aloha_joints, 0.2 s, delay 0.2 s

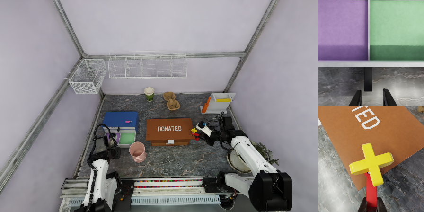R joints 0 66 42 -41 -36 -50, 253 -207 127, 36 58 -73, 85 -53 0, 12. L joints 18 45 22 -40 9 15, 195 334 54, 47 -2 -88, -1 -100 2, 26. Camera -115 52 888, 63 0 -77, -1 -100 -1
[0.306, 0.791, 0.392, -0.697, 0.148, 0.265, 0.28, 0.000, 1.144, 0.737, -0.712, -0.621, -0.879, 0.13]

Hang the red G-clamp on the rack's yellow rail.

[0.310, 0.769, 0.457, -0.714, 0.152, 0.267, 0.28, -0.181, 1.116, 0.756, -0.933, -0.697, -1.132, 0.00]
